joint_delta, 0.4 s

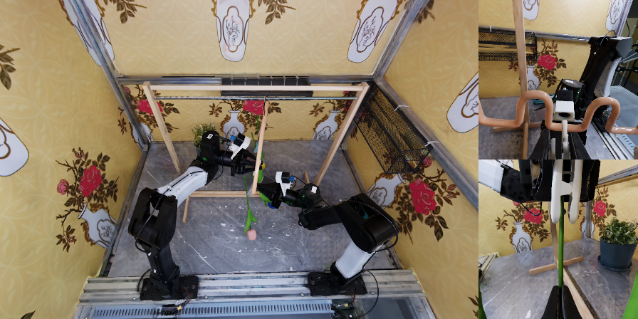R joints 25 99 28 80 -47 12, 302 -34 206, 33 94 10, 94 -32 -8, 4. L joints -24 103 75 27 80 -5, 322 -21 321, -26 -97 -1, -96 25 9, 19. Camera -129 62 894, 64 -2 -77, -2 -100 1

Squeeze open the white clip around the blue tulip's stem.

R500447529418502511496 L500502500490502500498
